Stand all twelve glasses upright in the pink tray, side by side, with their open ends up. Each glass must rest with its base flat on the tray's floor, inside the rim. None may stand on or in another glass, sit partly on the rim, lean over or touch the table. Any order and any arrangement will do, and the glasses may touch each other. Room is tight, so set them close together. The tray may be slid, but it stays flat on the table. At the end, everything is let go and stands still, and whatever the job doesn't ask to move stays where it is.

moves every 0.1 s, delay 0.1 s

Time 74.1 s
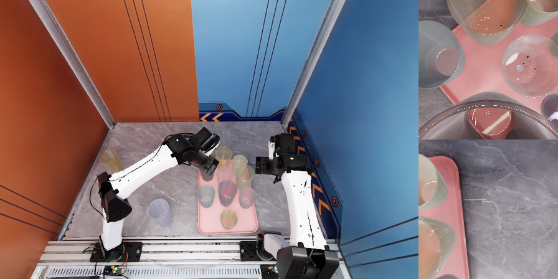C550 R561669352504587549600500493092 L496669359530588536579498439083

L499501502
hold
hold
hold
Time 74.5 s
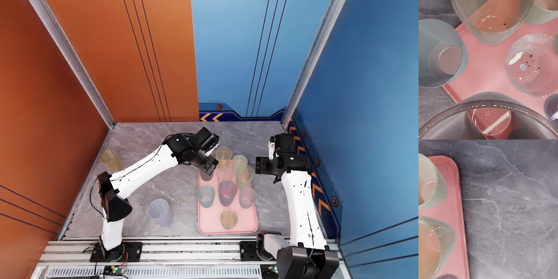C550 R561669352504587549600500493092 L495670359529589536580499440083

hold
L503501503502500498490
L506502506503500496490
L506512507503500495490
L504521507503500496490
L500529503502500497490
L500526501503500496490
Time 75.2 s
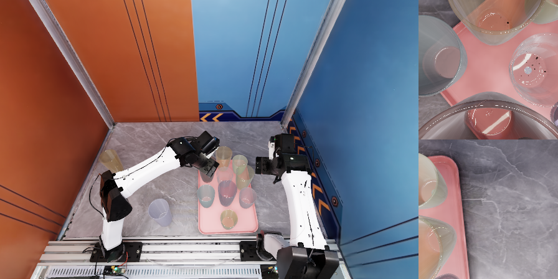C550 R561669352504587549600500493092 L496678361528589536580499440083

L500519500504501495490
L501512500504501494490
L501505500504501494490
L500502499503501495490
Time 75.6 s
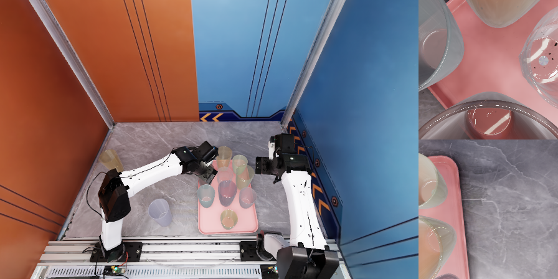C550 R561669352504587549600500493092 L494691360526590534580500440083

L499500497502501497490
L499500497
L498500497
L498500496
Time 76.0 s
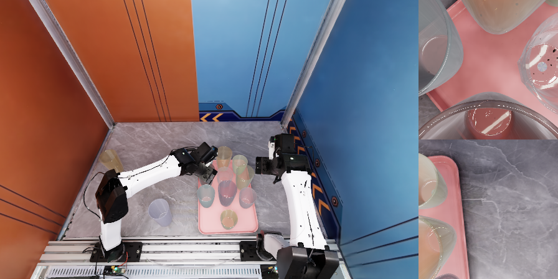C550 R561669352504587549600500493092 L495691360528589536580499440083

L497500496
L497500496
L498500496
L498500497
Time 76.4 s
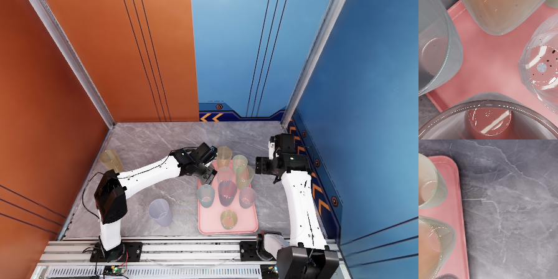C550 R561669352504587549600500493092 L494691360529588537580499440083

L498500497
L498500497
L499500497
L499500498
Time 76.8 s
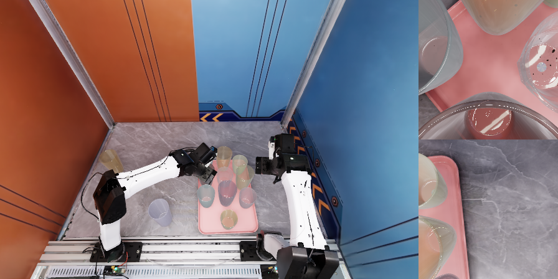C550 R561669352504587549600500493092 L494691360529588537580499440083

L499500498
L499500498
L499500498
L499500498
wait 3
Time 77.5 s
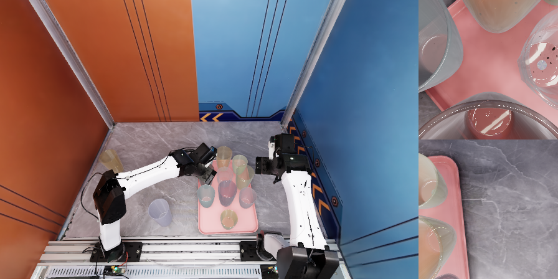C550 R561669352504587549600500493092 L494691360529588537580499440083

hold
R501500499500501500500 L497501498499499501514
R501501498 L495503496498499502512
R490501491498501500500 L490493492496499505510
R480501485497500500500 L487481491495499506500
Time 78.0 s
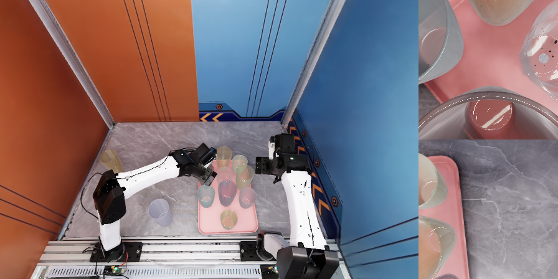C550 R561669352504587549600500493092 L492692358527590535580500440093

R457499476496493500500 L486454495497496504500
R442497470495487500500 L487431500500494501500
R430496467495478499500 L476423507503489497500
R428494466495473499500 L463425512505485496500
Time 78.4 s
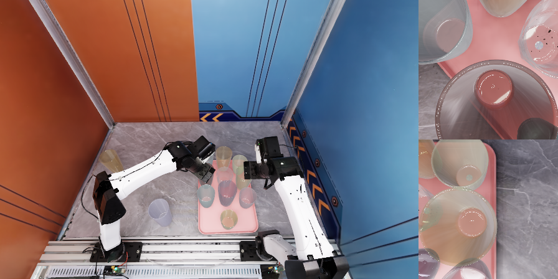C550 R545667346496588547600500509092 L490677357525591533581500441093

R427492468495469498500 L440446514504480497500
R426491469495466497500 L427458515504478498500
R425494469494464495500 L417476512503476499500
R425496468494461494500 L414490510502475500500
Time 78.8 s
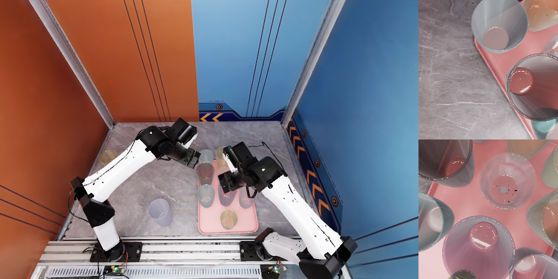C550 R517664335478589539588501548092 L472658360522589541590497456093

R426496467494461494500 L414501509501475501500
R426496466495460494500 L417504511501475501500
R427496465495463493500 L418504512502475501500
R428497464495466493500 L418503513503476501500
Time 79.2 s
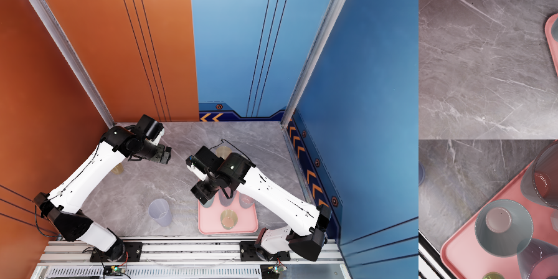C550 R491661325469592524560499580092 L442657361510589544598498482093

R430497466496472493500 L419502513504477501500
R432498468497477494500 L419501515504480501500
R444499474498484496500 L421501516504483500500
R455501480498490497500 L421501517504486500500
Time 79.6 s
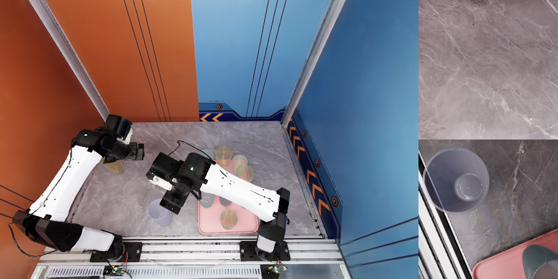C550 R465658315466593513534499594092 L412658361496590544599499510093

R479504488498495497500 L424502516504489500500
R494505493498498497500 L426502516504492501500
R504507496498499496500 L440503516504495501500
R503506496498499496500 L451504516503497501500
